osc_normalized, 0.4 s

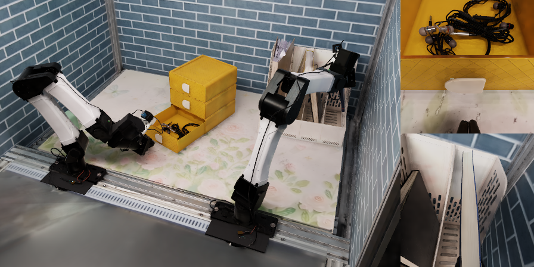R 543 -491 260, 93 -5 -38, 7 -96 28, 8. L 191 111 42, 77 -26 -59, -32 -95 0, 0. Camera -777 -466 919, 75 29 -60, 36 -93 0

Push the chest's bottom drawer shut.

[0.000, 0.000, 0.000, 0.000, 0.000, 0.000, 1.00, -0.002, -0.001, 0.002, -0.004, 0.002, 0.001, 0.99]
